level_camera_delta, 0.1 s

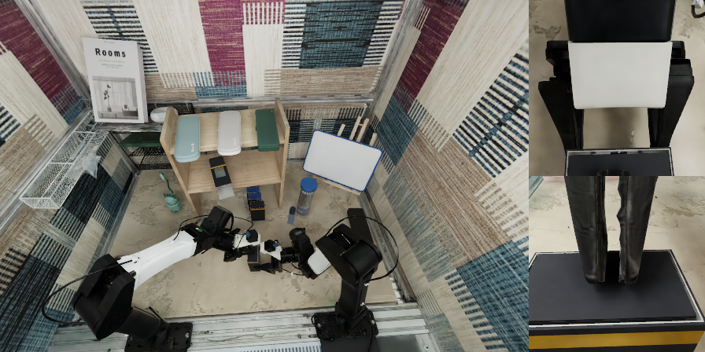R -29 841 300, -97 25 -1, -1 0 100, 61. L -49 782 304, 75 66 -3, -2 -1 -100, 6. Camera 900, 0 77 64, 100 0 0

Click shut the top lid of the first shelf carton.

R500500500500500500498 L503509497497502501499
